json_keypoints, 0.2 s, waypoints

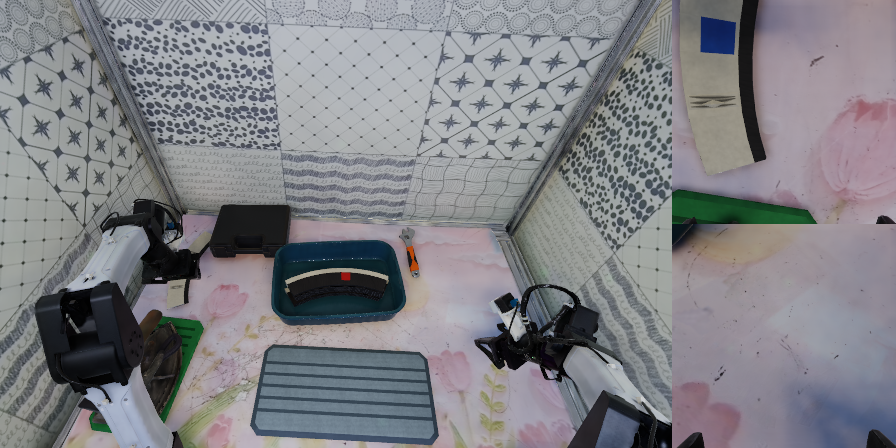R 306 -358 84, 57 39 -72, 54 -84 -3, 79. L 411 417 110, 21 -2 -98, 16 -99 6, 78. Camera -55 14 820, 69 1 -72, 4 -100 2
{"right": {"points": [238.2, -405.9, 170.3, 279.6, -317.0, 85.2, 333.0, -399.9, 81.9]}, "left": {"points": [385.4, 419.3, 227.5, 418.8, 368.6, 113.0, 403.0, 465.2, 107.5]}}

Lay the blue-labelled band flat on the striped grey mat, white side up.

{"right": {"points": [228.1, -412.1, 168.5, 274.2, -321.6, 87.7, 328.8, -403.9, 87.0]}, "left": {"points": [376.0, 431.1, 220.1, 410.9, 386.5, 103.4, 387.5, 481.8, 101.3]}}
